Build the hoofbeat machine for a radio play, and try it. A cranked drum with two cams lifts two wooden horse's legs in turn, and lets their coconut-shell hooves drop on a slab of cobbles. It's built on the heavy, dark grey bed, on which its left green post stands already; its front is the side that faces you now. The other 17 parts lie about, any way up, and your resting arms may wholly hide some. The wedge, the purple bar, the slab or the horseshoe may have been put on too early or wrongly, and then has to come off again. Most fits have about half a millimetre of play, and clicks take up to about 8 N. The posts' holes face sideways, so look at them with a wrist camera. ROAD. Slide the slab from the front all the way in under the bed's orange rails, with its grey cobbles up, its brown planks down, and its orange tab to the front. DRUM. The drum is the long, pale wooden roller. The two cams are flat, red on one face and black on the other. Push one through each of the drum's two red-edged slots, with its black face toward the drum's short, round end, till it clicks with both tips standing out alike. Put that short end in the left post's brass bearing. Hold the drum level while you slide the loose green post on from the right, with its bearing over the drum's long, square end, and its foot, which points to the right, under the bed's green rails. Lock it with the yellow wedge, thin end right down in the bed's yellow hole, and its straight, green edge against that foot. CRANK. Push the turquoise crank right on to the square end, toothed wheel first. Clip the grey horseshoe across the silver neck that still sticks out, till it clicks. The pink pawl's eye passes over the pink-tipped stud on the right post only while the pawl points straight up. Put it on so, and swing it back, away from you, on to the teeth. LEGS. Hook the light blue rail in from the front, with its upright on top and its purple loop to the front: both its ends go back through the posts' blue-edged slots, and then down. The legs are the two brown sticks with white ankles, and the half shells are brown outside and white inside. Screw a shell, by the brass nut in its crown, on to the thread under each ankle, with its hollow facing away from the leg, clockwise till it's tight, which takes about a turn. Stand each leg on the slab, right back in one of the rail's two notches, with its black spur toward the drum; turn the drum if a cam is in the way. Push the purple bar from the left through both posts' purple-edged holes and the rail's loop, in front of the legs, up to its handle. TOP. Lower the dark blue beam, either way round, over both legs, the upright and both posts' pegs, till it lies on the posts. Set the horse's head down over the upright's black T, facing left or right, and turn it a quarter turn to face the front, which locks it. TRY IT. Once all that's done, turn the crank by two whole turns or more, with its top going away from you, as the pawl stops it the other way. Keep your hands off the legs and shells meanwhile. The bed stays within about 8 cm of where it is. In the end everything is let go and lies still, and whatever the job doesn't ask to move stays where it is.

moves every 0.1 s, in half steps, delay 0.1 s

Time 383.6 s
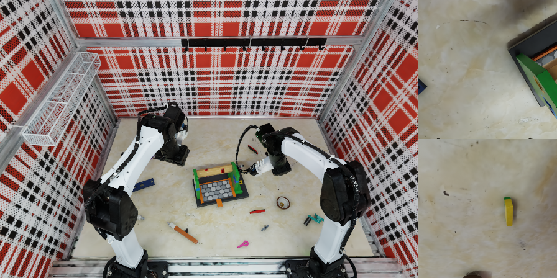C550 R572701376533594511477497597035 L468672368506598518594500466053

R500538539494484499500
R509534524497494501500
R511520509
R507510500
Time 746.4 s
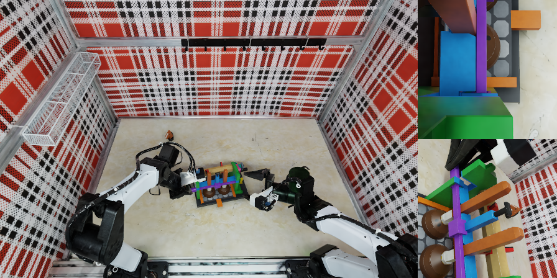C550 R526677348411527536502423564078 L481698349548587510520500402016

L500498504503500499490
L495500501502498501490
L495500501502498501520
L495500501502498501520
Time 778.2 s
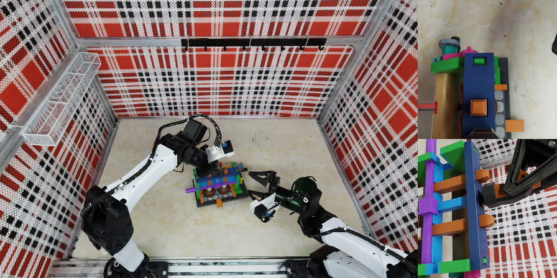C550 R530673348417518552503407537078 L509668356563576513519500402014

L498498503
L496498502
L496498502
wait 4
L500504500
L500506500
L500508500
L500510500
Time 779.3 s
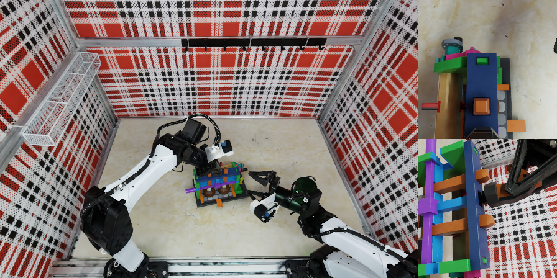C550 R530673348417518552503407537078 L509668356563576513520500402014

L500512500
L502512501
L500508500
L500506500
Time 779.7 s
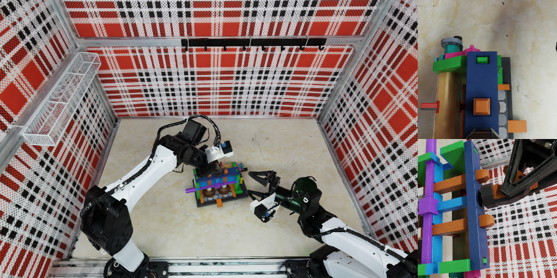C550 R530673348417518552503407537078 L509669356564576513520500402014

L501506498
L501504498
L500506500
L501504498
L500504500
L499504497
L499504497
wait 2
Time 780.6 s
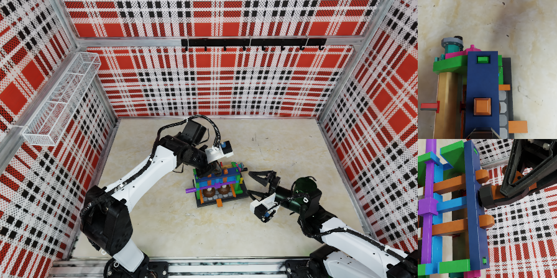C550 R530673348417518552503407537078 L509669357564576513520501402014

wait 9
L500506500
L500510500
L498514499
L498518499
L498510499
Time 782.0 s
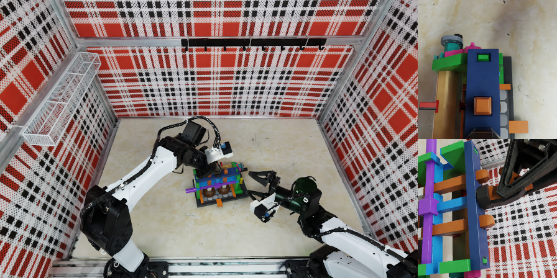C550 R530673348417518552503407537078 L508671357564576514520501402014

L498508499
L499508497
L501508498
L501508498
L498508499
L498508499
L500508500
L501504498499482502490
L503500499499464502490
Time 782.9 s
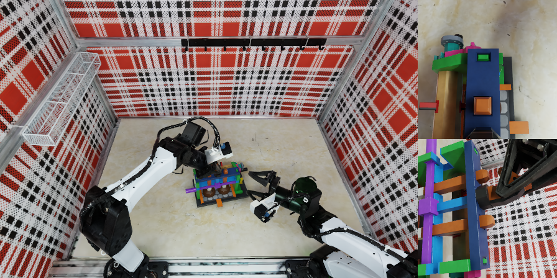C550 R530673348417518552503407537078 L508671357564575514521501402014

L500498504499444502490
L500500504498434503490
L497500505496426500490
L496500507492418498490
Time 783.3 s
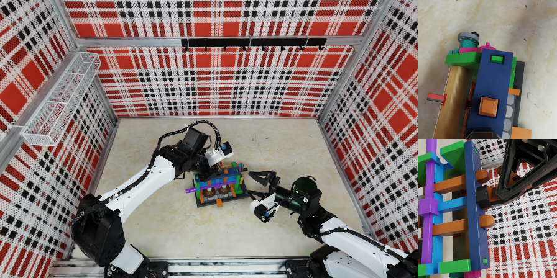C550 R530673348417518552503407537078 L509671357559575529541504409014

L494498506492418498490
L494498506494418499490
L493500505497418498490
L491498504498420496490
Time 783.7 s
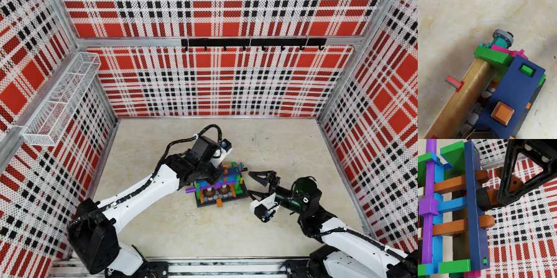C550 R530673348417518552503407537078 L509671359542576550575503434014

L491498504498420496490
L491498504498420496490
L491498504497420498490
L490498501497420498490
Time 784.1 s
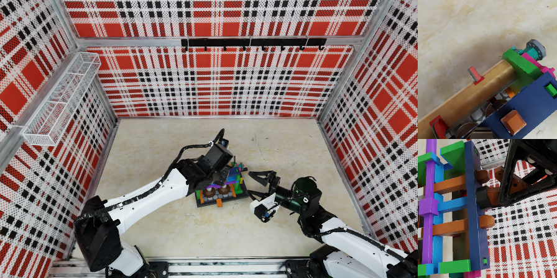C550 R530673348417518552503407537078 L508671359524575561592502462014

L490498501499420497490
L489498498499422497490
L489498498499430497490
L491498499502438497490
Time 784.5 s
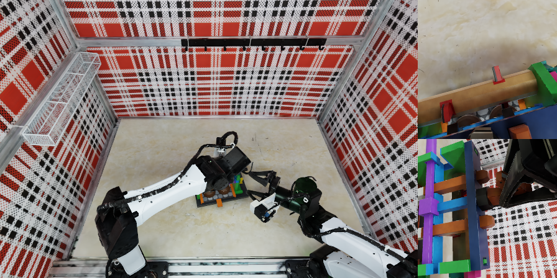C550 R530673348417518552503407537078 L507671360500576565600502497014

L493498496502458497490
L495498497504474498490
L497498498501486498490
L499498497501492503490
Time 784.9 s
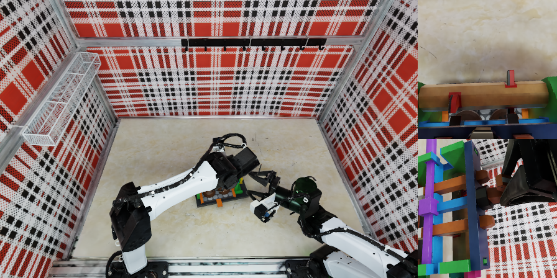C550 R530673348417518552503407537078 L506671360489576564598499517014

hold
hold
hold
hold
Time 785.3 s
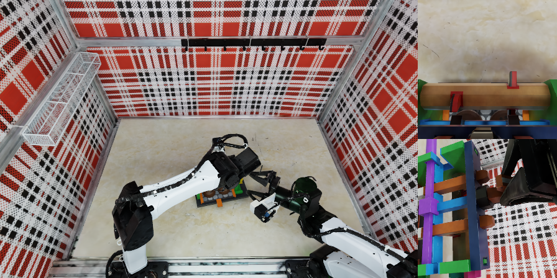C550 R530673348417518552503407537078 L506671360487576564598500520014

L499498502501502498490
L496498502500504496490
L496498502500504496524
L497500501500504496524
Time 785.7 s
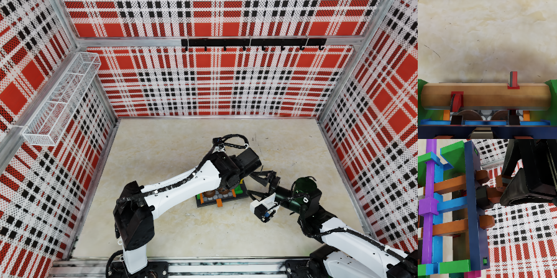C550 R530673348417518552503407537078 L506671360487576564598500520017

L498498503500502496519
L498486508505502496500
L498482511507502495500
L499482509506500497500
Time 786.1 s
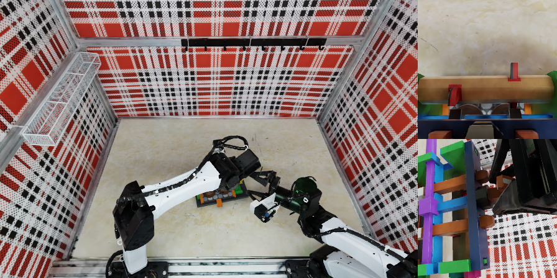C550 R530673348417518552503407537078 L506673359488577562598501518036

L497462485
L495446460503498502500
L502432453504498500500
L508422454505498499500
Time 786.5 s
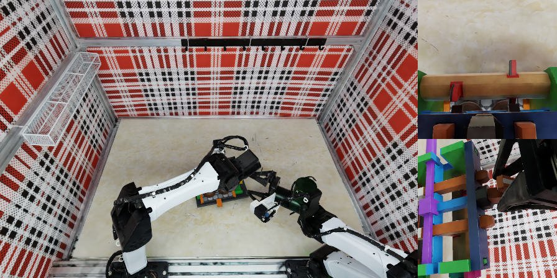C550 R530673348417518552503407537078 L507669355490578562599500516036

L497444473505496499500
L485466489503492502500
L480486498503492506500
L486488501504494505500
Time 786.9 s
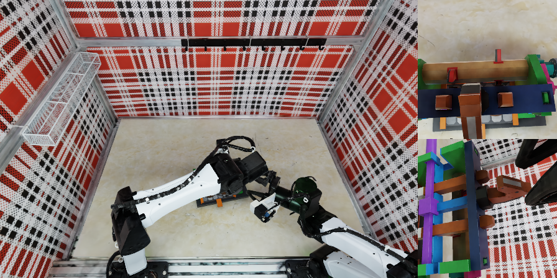C550 R530673348417518552503407537078 L509663352492577563599498516036

L489486503505494503500
L491486504505494503500
L494486503506494501500
L495492504
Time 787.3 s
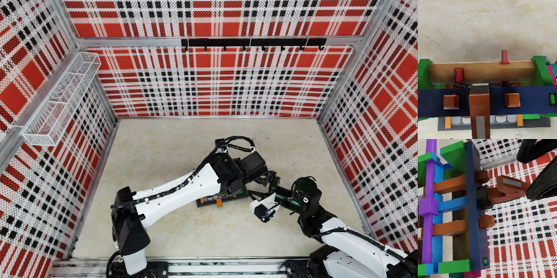C550 R530673348417518552503407537078 L508662352490577563598498517036

hold
hold
L501504498
L503504499
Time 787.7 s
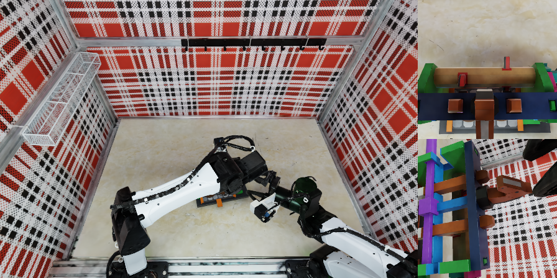C550 R530673348417518552503407537078 L507661352489575565598498519036

L503504499
L503504499
L503504499
L503504499
L503504499
L503504499
L501504498
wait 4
R515520514494494490463
R528540528488488481463
R549560554479482476481
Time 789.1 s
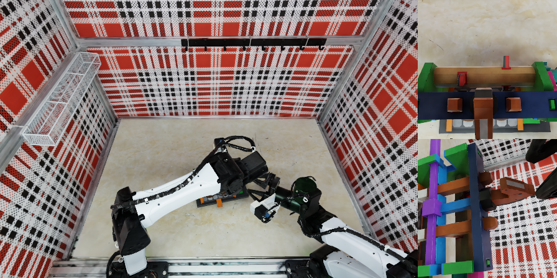C550 R531675348416521551500408539052 L507661352489575565598498519036

R558562571476476477500
R561558575478474487500
R556554567477474496500
R544544551482478503500
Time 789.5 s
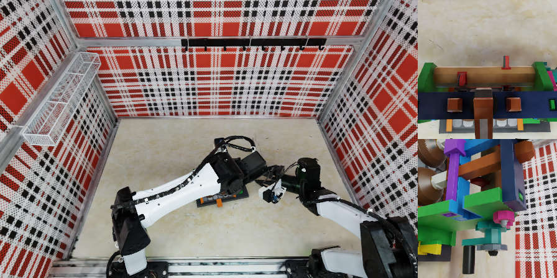C550 R542686363418537544490415552042 L507661352489575565598498519036

R536534542486484508500
R517522531492488509500
R503516527495492509500
R486512520497494505500
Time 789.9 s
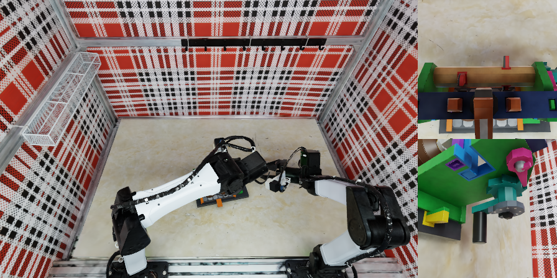C550 R548693371415539537489420559042 L507661352489575565598498519036

R477510519500496504500
R478504515
R486500513
R497498512
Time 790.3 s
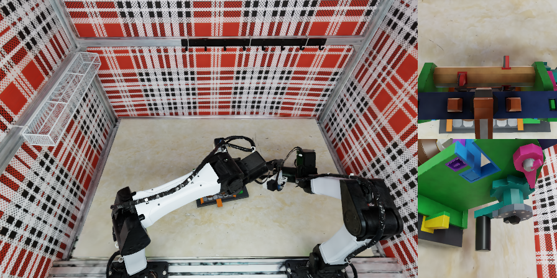C550 R545695372414538535489420559042 L507661352489576565598498519036

R501500510
R501500510
R500502507
R500502507
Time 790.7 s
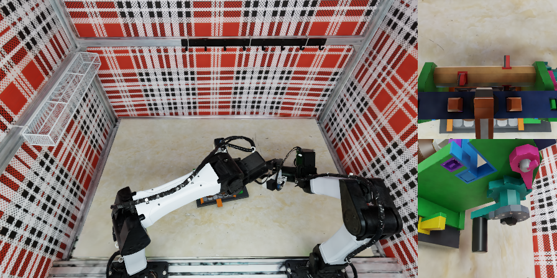C550 R545694373414537536489419558042 L507661352489576565598499519036

R500502504
R501500503
hold
hold
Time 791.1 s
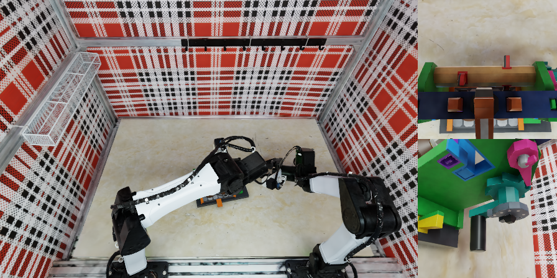C550 R545695374414537536490420558042 L507661352489576565598499519036

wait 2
R487512511500500500493
R473520522502502501493
R459528527
R454528531504504500500
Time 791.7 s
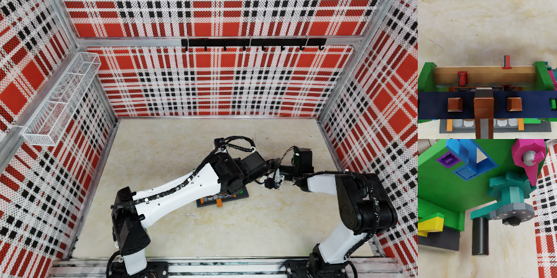C550 R541698375413537534489421560036 L507661352489576565598499519036

R460516532507506500500
R467508529507506500500
R474504524507504500500
R476504518505502499500
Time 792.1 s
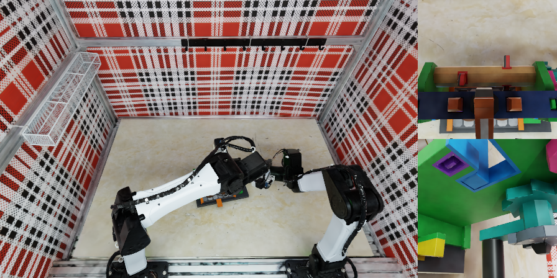C550 R535702377413537533489421561036 L507661352489576565598499519036

R485504514505502499500
R491500511505504499500
R498498508505504499500
R498498508
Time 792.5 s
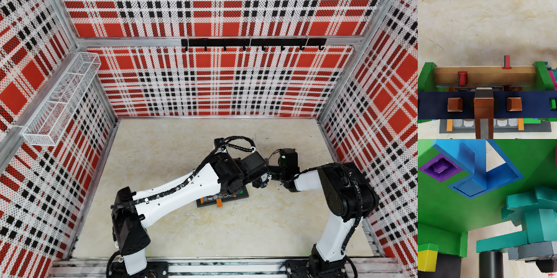C550 R533703378413537533489421560036 L507661352489576565598499519036

R499498506
R498498503
hold
hold
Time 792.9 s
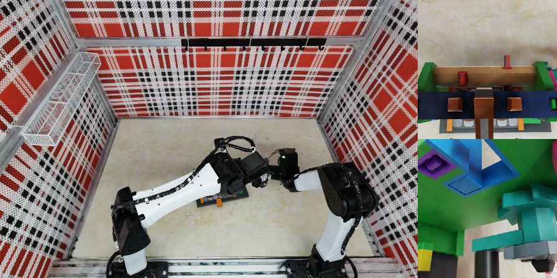C550 R533702379414537535490420559036 L507661352489576565598499519036

hold
hold
hold
hold
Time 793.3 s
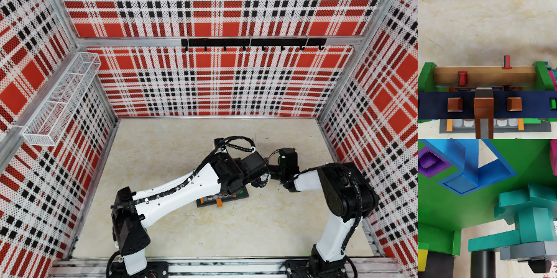C550 R533702380414537536490420559036 L507661352489576565598499519036

R499502497
R499502497
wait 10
R501502498500500500495
R501502498500500500495
R500500500500500500495
R500498500500500500495
R499498502500500500495
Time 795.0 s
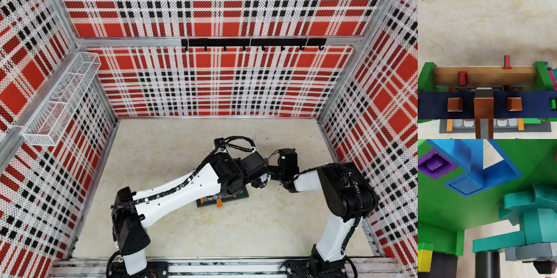C550 R533703379414537535490420559029 L507661352489576565598499519036

R501498503500500500495
R501498503500500500495
R499498502500500500495
R499498502500500500495
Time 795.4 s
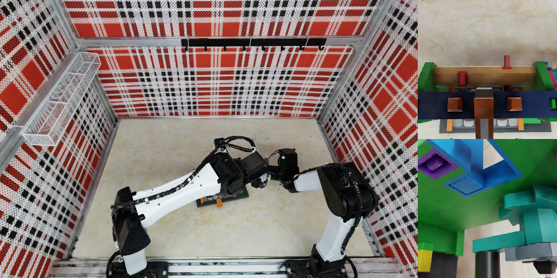C550 R533703379414537535490420559022 L507661352489576565598499519036

R499498502500500500495
R499498502500500500495
R499498502500500500495
R501498503500500500495
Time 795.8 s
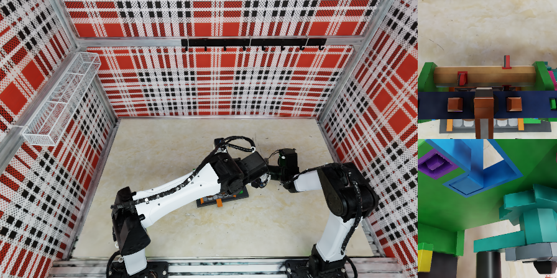C550 R533703379414537535490420559016 L507661352489576565598499519036

R499498502500500500495
R499498502500500500495
R499498502500500500508
hold
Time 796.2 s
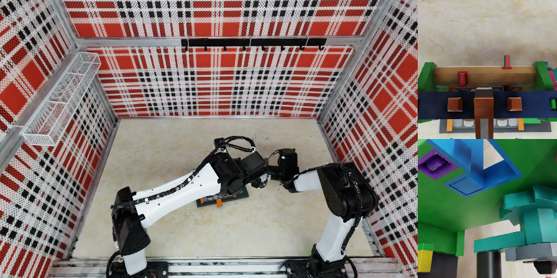C550 R533703379414537535490420559015 L507661352489576565598499519036

hold
hold
R501498494
R504498486
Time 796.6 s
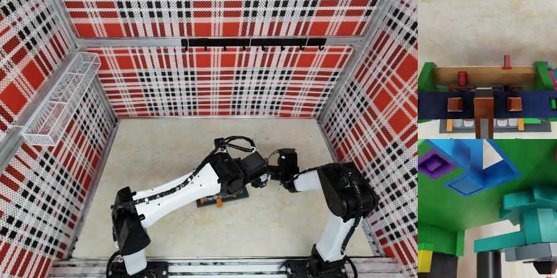C550 R533703379414537535490420559015 L507661352489576565598499519036

R506494474
R510490459
R511478453
R511470458
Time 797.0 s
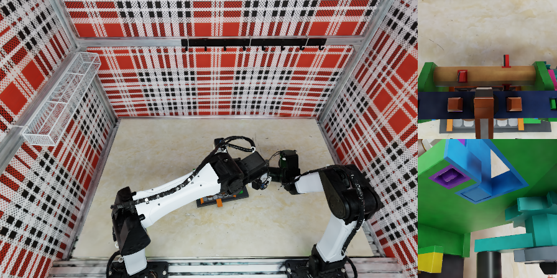C550 R533702376414538535489421560015 L507661352489576565598499519036

R510462467
R509454473
R507448483506500501500
R505444491508500502500
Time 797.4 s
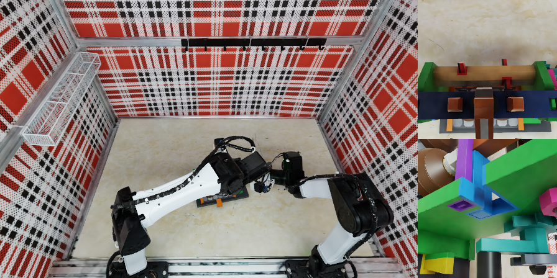C550 R534698371415539534489422562015 L507661352489576564598499519036

R502444504508500502500
R501442514508500502500
R498442527508500502500
R496442535511500502500
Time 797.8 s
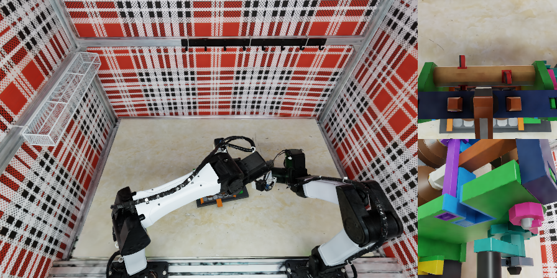C550 R535693370415540533489423563015 L507661352489576564598499519036

R492442549514500504500
R490440561520500502500
R487446574524500502500
R485460581525502501500
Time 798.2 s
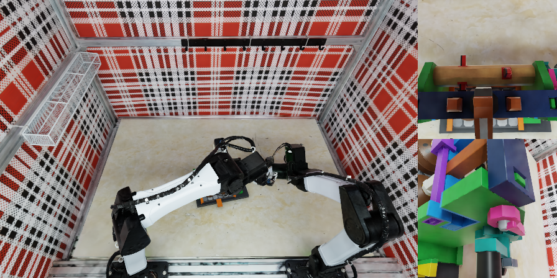C550 R534688373414540531489425566015 L507661352489576564598499519036

R488500567515504497500
R493516547507502500500
R494526538505502499500
R495534536
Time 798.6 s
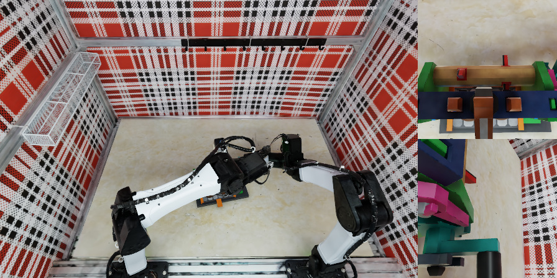C550 R532686383414538534489421560015 L507661352489576564598499519036

R497540529
R497546521
R499548509
R502550501
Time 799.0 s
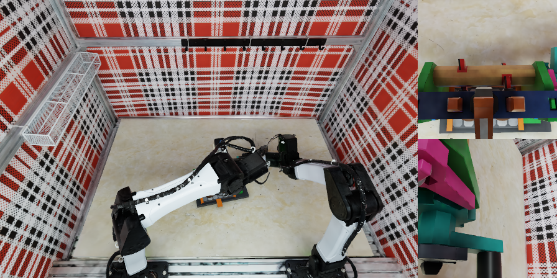C550 R531692387414538534489421560015 L507661352489576564598499519036

R503548490
R507548481
R507544472
R508538463
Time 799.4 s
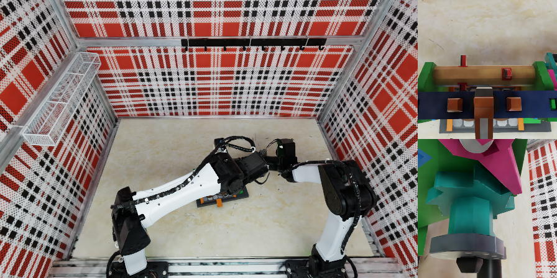C550 R532699386414538535489421560015 L507661352489576564598499519036

R509530457
R509522452
R511504453
R514494453
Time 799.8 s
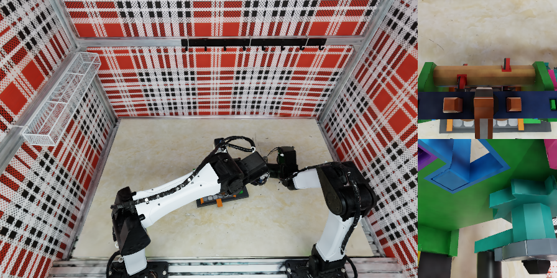C550 R533703379414538535489421560015 L507661352489576564598499519036

R515484455
R514474457
R513464466
R513456470
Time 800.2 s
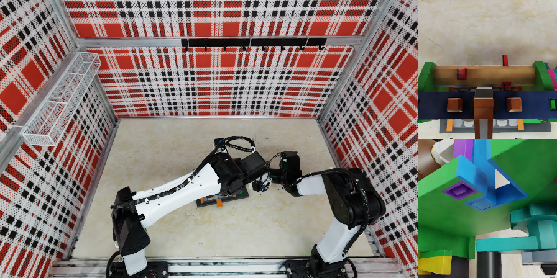C550 R534701373415539534489422561015 L507661352489576564598499519036

R511450481506500501500
R508446486508500502500
R505442499508500502500
R502440508510500503500
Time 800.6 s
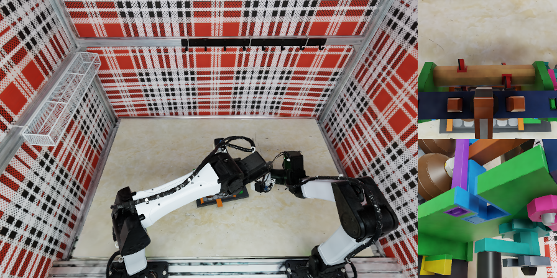C550 R534696370415540534489423562015 L507661352489576564598499519036

R501442522510500503500
R498442531508500502500
R495444544510500503500
R492444553515500502500
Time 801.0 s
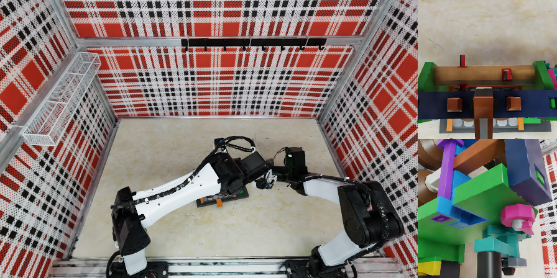C550 R534692370414540532489425565015 L507661352489576564598499519036

R489452566520502502500
R489470570517504498500
R491502555508502498500
R492512546
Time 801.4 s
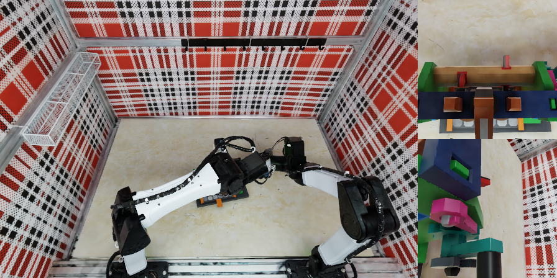C550 R533685379414538534489421560015 L507661352489576564598499519036

R493522540
R495530536
R496538530
R498544524
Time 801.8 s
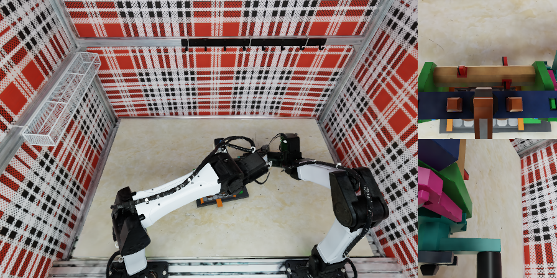C550 R532688385414537534489421560015 L507661352489576564598499519036

R499546513
R501550505
R503550495
R505552484
